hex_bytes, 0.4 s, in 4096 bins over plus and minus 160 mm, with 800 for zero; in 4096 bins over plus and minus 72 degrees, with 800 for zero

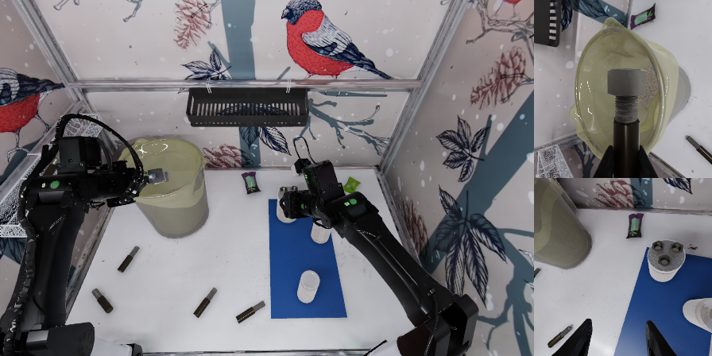R 66 612 456, -41 70 59, 91 27 31, 49. L -332 539 468, 18 70 69, 20 67 -72, 20. Camera 894, 0 75 67, 100 0 0

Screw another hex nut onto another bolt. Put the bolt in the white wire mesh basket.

830CAD9997765775B679448E3B377D95561F651FFF
